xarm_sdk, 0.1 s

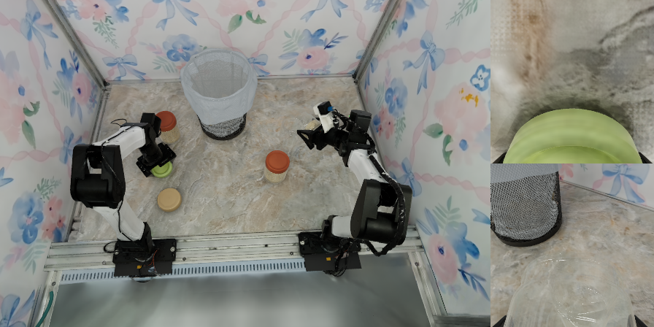R 360 -257 164, 69 60 -41, 63 -77 -7, 78. L 302 278 17, 3 -1 -100, 63 -78 3, 81. Camera -181 -6 938, 47 -3 -88, -5 -100 1
right.set_servo_cartesian([359.8, -257.3, 164.3, -170.1, -65.6, 30.1])
right.set_gripper_position(708)
left.set_servo_cartesian([301.7, 278.2, 16.6, 178.5, -0.7, 38.9])
left.set_gripper_position(733)

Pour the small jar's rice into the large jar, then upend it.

right.set_servo_cartesian([372.1, -259.8, 170.6, -179.1, -51.3, 35.2])
right.set_gripper_position(604)
left.set_servo_cartesian([298.7, 283.0, 10.9, 180.2, -0.3, 39.4])
left.set_gripper_position(850)
